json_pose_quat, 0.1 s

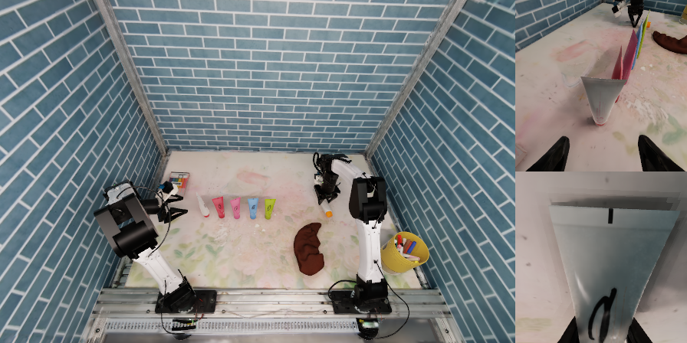R 413 -256 14, -19 -4 -98, 18 -98 0, 37. L 310 356 143, 37 -81 -46, -90 -44 4, 63. Camera -143 85 893, 64 -2 -77, 0 -100 3
{"right": {"position": [0.413, -0.256, 0.014], "rotation": [0.009, 0.992, 0.089, -0.094], "gripper": 0.037}, "left": {"position": [0.310, 0.356, 0.143], "rotation": [0.291, 0.730, -0.443, 0.431], "gripper": 0.063}}

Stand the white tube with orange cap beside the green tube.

{"right": {"position": [0.418, -0.256, 0.037], "rotation": [0.008, 0.993, 0.090, -0.071], "gripper": 0.031}, "left": {"rotation": [0.292, 0.730, -0.443, 0.431]}}
